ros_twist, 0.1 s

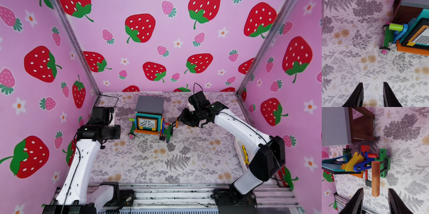R 343 -54 201, 34 48 -81, -13 -83 -54, 40. L 264 301 219, 49 0 -87, -1 -100 0, 29. Camera -122 61 885, 64 0 -77, -1 -100 -1

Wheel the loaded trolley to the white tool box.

right_twist: {linear: {x: 0.009, y: 0.006, z: -0.023}, angular: {x: 0.00, y: 0.00, z: 0.00}}
right_gripper: {position: 0.041}
left_twist: {linear: {x: 0.000, y: 0.000, z: 0.000}, angular: {x: 0.00, y: 0.00, z: 0.00}}
left_gripper: {position: 0.029}
